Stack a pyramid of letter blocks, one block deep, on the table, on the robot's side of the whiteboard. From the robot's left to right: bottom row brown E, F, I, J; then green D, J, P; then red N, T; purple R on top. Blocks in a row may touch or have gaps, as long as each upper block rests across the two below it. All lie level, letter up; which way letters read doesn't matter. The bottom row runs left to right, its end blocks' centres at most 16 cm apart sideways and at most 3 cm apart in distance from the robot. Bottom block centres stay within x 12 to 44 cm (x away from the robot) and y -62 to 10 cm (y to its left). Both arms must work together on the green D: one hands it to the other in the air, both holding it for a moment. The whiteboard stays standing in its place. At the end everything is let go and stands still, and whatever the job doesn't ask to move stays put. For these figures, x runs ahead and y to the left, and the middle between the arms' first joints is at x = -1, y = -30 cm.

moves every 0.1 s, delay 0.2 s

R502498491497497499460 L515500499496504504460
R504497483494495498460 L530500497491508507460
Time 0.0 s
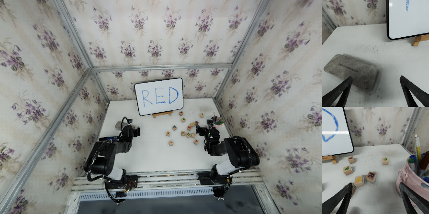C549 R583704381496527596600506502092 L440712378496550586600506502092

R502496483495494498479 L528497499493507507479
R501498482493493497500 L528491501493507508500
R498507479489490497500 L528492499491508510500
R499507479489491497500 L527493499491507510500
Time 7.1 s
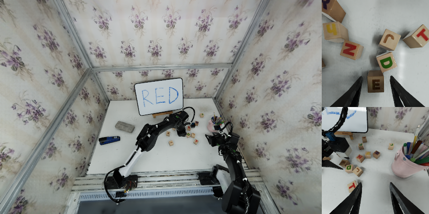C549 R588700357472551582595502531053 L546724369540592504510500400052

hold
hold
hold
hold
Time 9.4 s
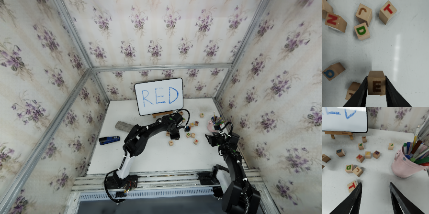C549 R588700357472551582595501531053 L529714354534594500509496400029

L474479481505503492490
L472482479504503493490
L482484486503503493490
L482487486503503493490
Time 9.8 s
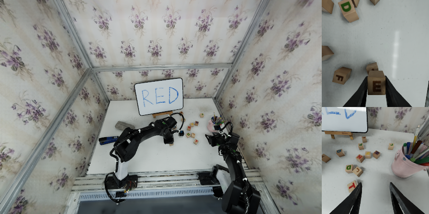C549 R588700357472551582595501531053 L517714345534594500508497400029

L479490483503503493490
L470493475502503494490
L481489483502503494490
L486496487503503493490
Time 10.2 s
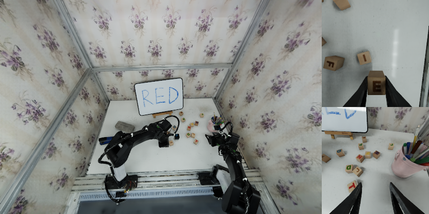C549 R588700357472551582595501531053 L509713339534594500507498400029

L488504489502503494490
L483511485501502495490
L491503491502502494490
L501501498503502493490
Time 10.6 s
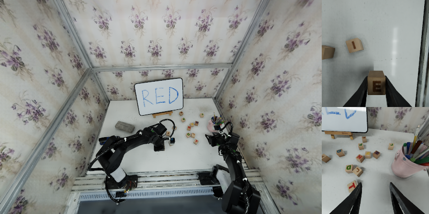C549 R588700357472551582595501531053 L503714334535594500506498400029

L506501503503502492490
L506505502502502493490
L504508500501502494490
L504507500501501495490
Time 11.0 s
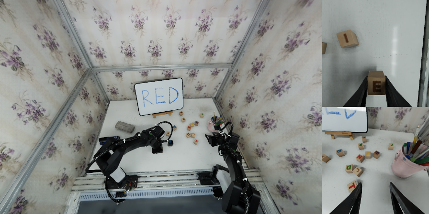C549 R588700357472551582595501531053 L500718332536593501505499400029

L503507500500501496490
L503507500500501496490
L503507500500501496490
L502509499500501496490
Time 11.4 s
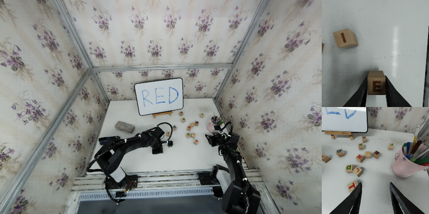C549 R588700357472551582595501531053 L500721332537593501505500400029

L502505499500501496490
L502502499500501496490
L502499499500501496490
L502499499500501497490
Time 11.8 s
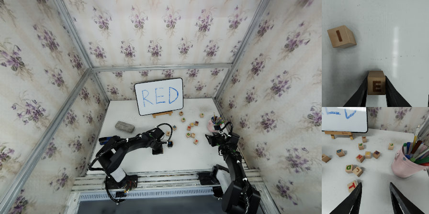C549 R588700357472551582595501531053 L500724332537593502505500400029

L501500498500501497490
L501499498500501497490
L501498499
L502496501
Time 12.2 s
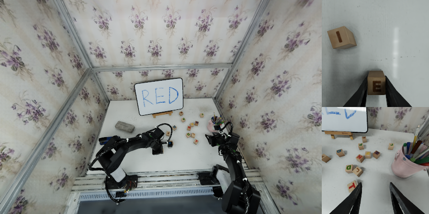C549 R588700357472551582595501531053 L500724332538593501505500400029

L502496501
L501497501
L501497500
L500498500
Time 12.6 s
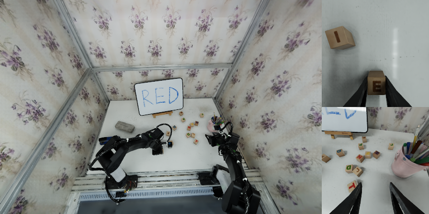C549 R588700357472551582595501531053 L500724332539592501504499400029

hold
hold
hold
hold
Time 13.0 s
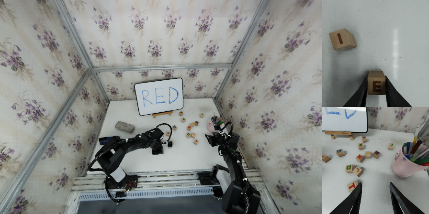C549 R588700357472551582595501531053 L501723332540592502504500400029

L500500500499500500524
L500500500500500500524
L500500500500500500520
hold
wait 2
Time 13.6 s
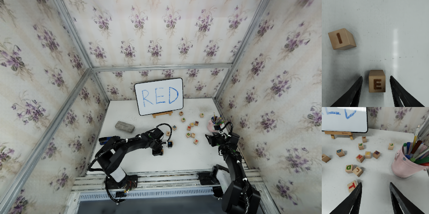C549 R588700357472551582595501531053 L501724332540592501504500400052

L500486500
L500473500
L501454503500501501500
L504440507
L507454518500504504500
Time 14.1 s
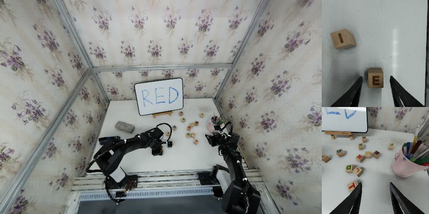C549 R588700357472551582595501531053 L500720332540592501504500400052

L507474525498506508500
L504495524496507510500
L504509526495508511500
L505511528497509511500
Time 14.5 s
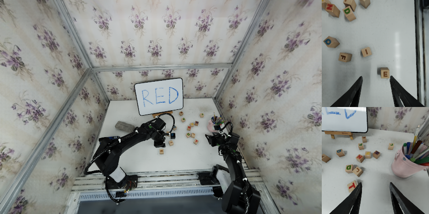C549 R588700357472551582595501531053 L506703340542591504501504400052

L507507529498509509500
L509508532499509509500
L507510532499509509500
L505512527499507509500
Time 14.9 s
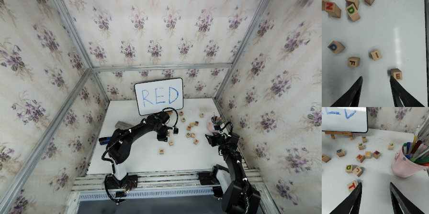C549 R588700357472551582595501531053 L510704350536593499493502400052

L502514523499507509500
L500515518498506509500
L501514518498506508500
L499514516498505508500
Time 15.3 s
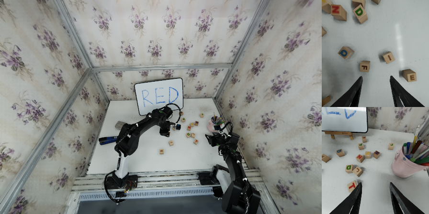C549 R588700357472551582595501531053 L513706360532595497485502401052

L496513509498503507500
L495514506498503507500
L495515505498502506500
L497516507499502506500
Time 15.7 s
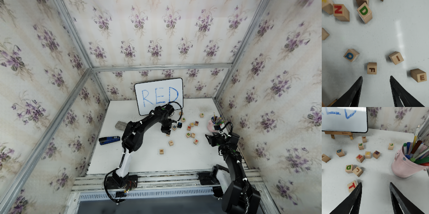C549 R588700357472551582595501531053 L515707365529596496481501402052

L497517507499502506500
L497516507499502506500
L498515507499502505500
L497514505498501505500
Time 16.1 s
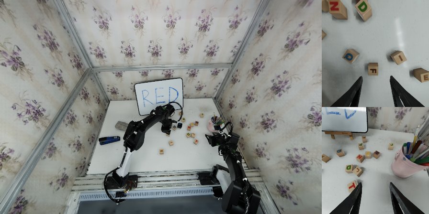C549 R588700357472551582595501531053 L516710367527596495478501402052

L496512503498501505500
L495511502498500505500
L495510502499500504500
L495510502499500504500
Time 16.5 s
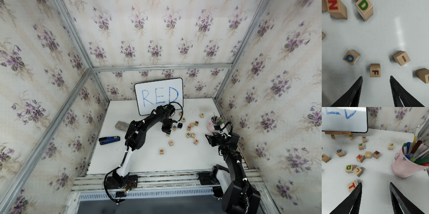C549 R588700357472551582595501531053 L516711368526596494477501403052

L495510502499500504500
L496509502499499504500
L497506501
L499502500
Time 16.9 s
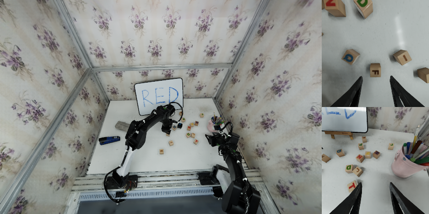C549 R588700357472551582595501531053 L515712368524597494476500403052

hold
hold
L501498500
hold
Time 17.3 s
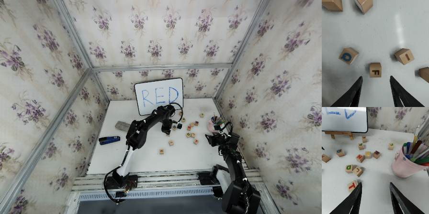C549 R588700357472551582595501531052 L515714368522597494477499403052

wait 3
L500507500
L499514500499501499500
L497519499
L497520499
L498519499
L499517500
L499518499
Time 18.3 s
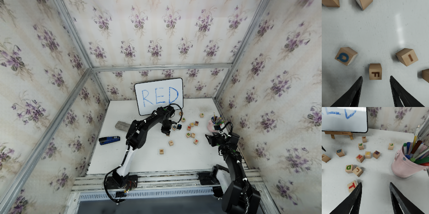C549 R588700357472551582595501531052 L514716369522597494477499403052

L499519498
L499519498
L499519498
L498516498
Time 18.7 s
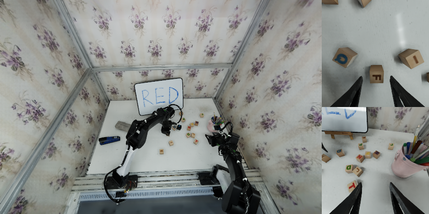C549 R588700357472551582595501531052 L514719369523597494477500403052

L498513497
L498510497
L498509497
L498509497
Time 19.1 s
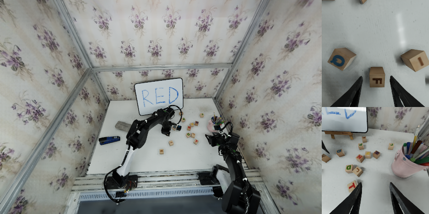C549 R588700357472551582595501531052 L514721369523597494477500403052

L498509497
L498508497
L500505498
L501502498
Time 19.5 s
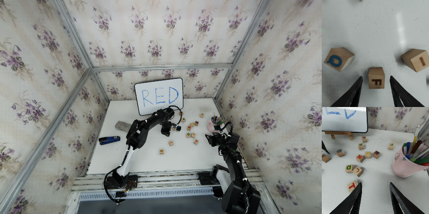C549 R588700357472551582595501531052 L514723369522597494477499403052

hold
hold
hold
hold
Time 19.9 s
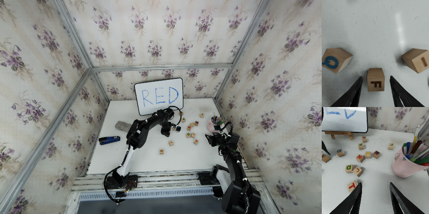C549 R588700357472551582595501531052 L514723368523597493476498403052

L500500500500500500460
L500500500500500500460
L500500500500500500468
L500500499500500501472
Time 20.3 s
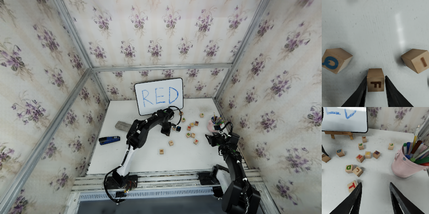C549 R588700357472551582595501531052 L514723368523597493476498403030

L500500499500500501472
L500500499500500501472
L499487498
L499473497
L499459484501495500490
L500447473502491499490
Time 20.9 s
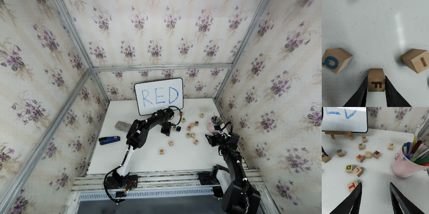C549 R588700357472551582595501531052 L514723368522597492476497403029

L498448462503488499490
L500452457504488499490
L499464461504488499490
L497475463503487500490
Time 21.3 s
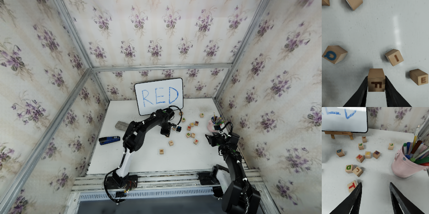C549 R588700357472551582595501531052 L513713359522597492482496402029

L497480465504486499490
L498480468505486499490
L498487470506487498490
L499495471507487497490
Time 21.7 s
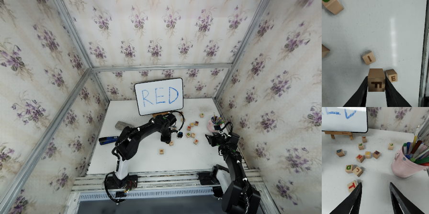C549 R588700357472551582595501531052 L512709345521597491489493401029

L499500477506489497490
L500508491506491496490
L504511505507493495490
L503514511507495495490
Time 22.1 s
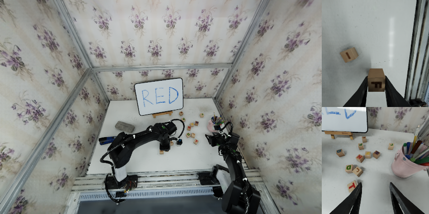C549 R588700357472551582595501531052 L509711330519598493499493400029

L505506512507496495490
L506504513507497495490
L505504512506497496490
L502506511506497497490
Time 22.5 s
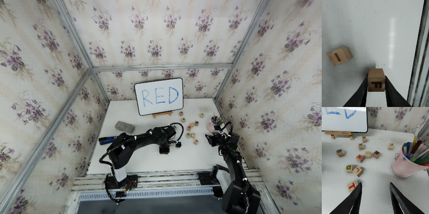C549 R588700357472551582595501531052 L509717329521598495501494400029

L501506510505497498490
L501504510505497498490
L502503510505497499490
L501505510504498499490
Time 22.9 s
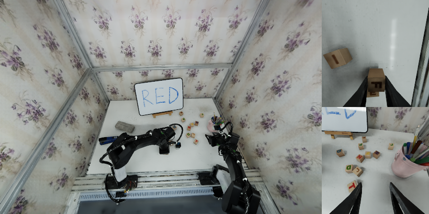C549 R588700357472551582595501531052 L509720330522597496502496400029

L501506509504498499490
L500507508504498499490
L500503508504498499490
L502500509504498499490
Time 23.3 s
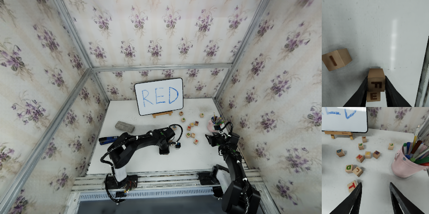C549 R588700357472551582595501531052 L509722330523597497502496400029

L502498509504498499490
L501498509504498499490
L501497508504498499490
L501497508503498500490
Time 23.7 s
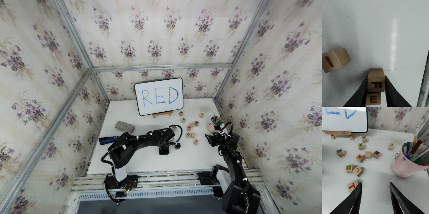C549 R588700357472551582595501531052 L509723330523597497502496400029

L501497507503498500490
L501497505
L501497504
L502497503
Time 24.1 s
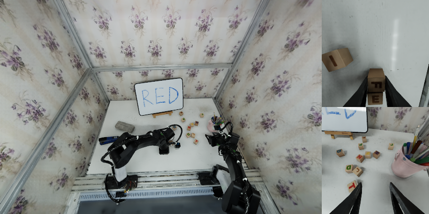C549 R588700357472551582595501531052 L509723331523597499503498400029

L502497502
L502497501
L502497501
L502497501
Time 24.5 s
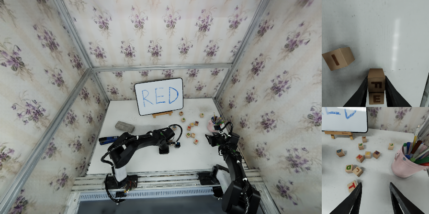C549 R588700357472551582595501531052 L509723332522597500504499400029

L502497501
L502498501
L502498501
L501498500
hold
hold
L501499500500500499524
L501499500500500499524
L501499500500500499521
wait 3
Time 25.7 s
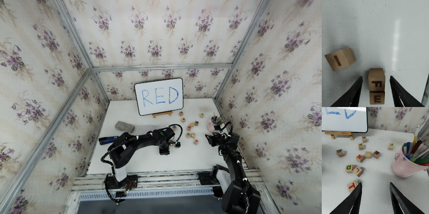C549 R588700357472551582595501531052 L509723332523597501504500400052

L500484499
L500469499
L506455509500494500500
L510450517499488501500
L511471522497485503500
L506496520495485506500
